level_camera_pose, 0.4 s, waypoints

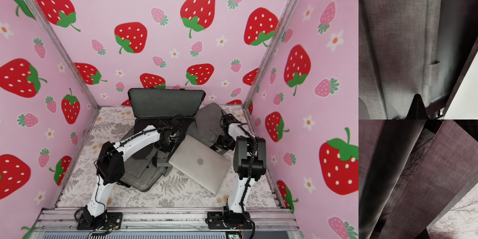R 254 859 458, 1 100 3, 89 1 -46, 0. L -93 802 424, -2 100 9, 89 6 -44, 0. Camera 879, -2 78 63, 100 2 0
R563715365501600503589501454000 L477701356498600509589506456000

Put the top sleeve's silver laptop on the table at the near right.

R563715364500600503589501454000 L477697349501600502589500454000
